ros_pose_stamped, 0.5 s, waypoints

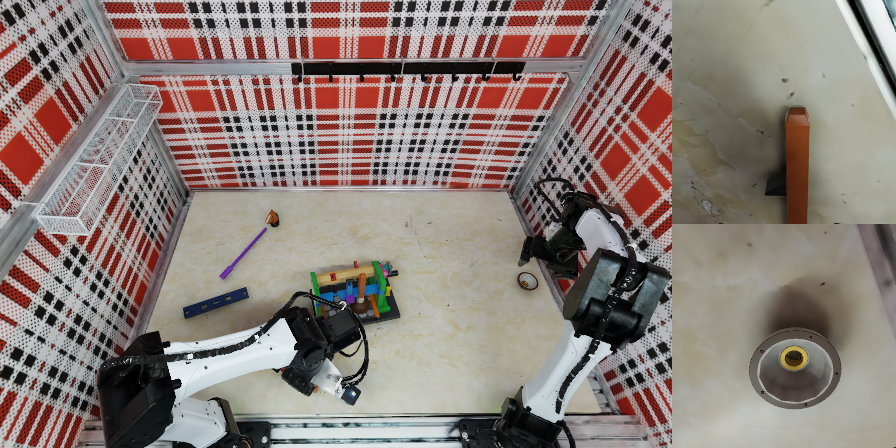R 369 -472 97, 10 1 -99, -44 -90 -6, 78. L 117 119 82, 7 2 -100, -84 54 -4, 41. Camera -121 64 886, 64 -1 -77, -1 -100 0
right_pose: {position: {x: 0.3695, y: -0.4724, z: 0.0968}, orientation: {x: -0.973, y: 0.225, z: -0.048, w: 0.018}}
right_gripper: {position: 0.0777}
left_pose: {position: {x: 0.1169, y: 0.1187, z: 0.0819}, orientation: {x: -0.478, y: 0.878, z: -0.007, w: 0.033}}
left_gripper: {position: 0.0406}

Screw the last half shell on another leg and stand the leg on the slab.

right_pose: {position: {x: 0.3699, y: -0.4756, z: 0.0826}, orientation: {x: -0.972, y: 0.233, z: -0.038, w: 0.012}}
right_gripper: {position: 0.0789}
left_pose: {position: {x: 0.1103, y: 0.1240, z: 0.0698}, orientation: {x: -0.478, y: 0.878, z: 0.007, w: 0.011}}
left_gripper: {position: 0.0413}
